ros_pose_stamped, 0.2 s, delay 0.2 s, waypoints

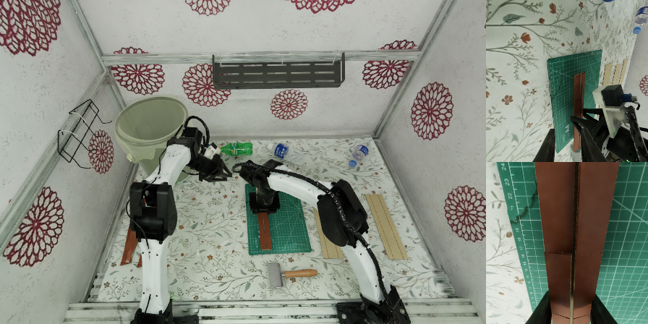R 344 -21 42, 0 2 -100, -3 -100 -2, 36. L 457 104 129, 2 -70 -72, -5 -72 69, 25. Camera -104 68 878, 64 -3 -77, -7 -100 -2
right_pose: {position: {x: 0.3445, y: -0.0213, z: 0.0418}, orientation: {x: -1.000, y: 0.013, z: 0.000, w: 0.012}}
right_gripper: {position: 0.0363}
left_pose: {position: {x: 0.4572, y: 0.1037, z: 0.1295}, orientation: {x: 0.927, y: -0.020, z: 0.018, w: 0.375}}
left_gripper: {position: 0.0249}

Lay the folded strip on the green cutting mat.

right_pose: {position: {x: 0.3477, y: -0.0247, z: 0.0237}, orientation: {x: -1.000, y: 0.007, z: -0.004, w: 0.006}}
right_gripper: {position: 0.0299}
left_pose: {position: {x: 0.4531, y: 0.1019, z: 0.1215}, orientation: {x: 0.928, y: -0.011, z: -0.003, w: 0.374}}
left_gripper: {position: 0.0251}
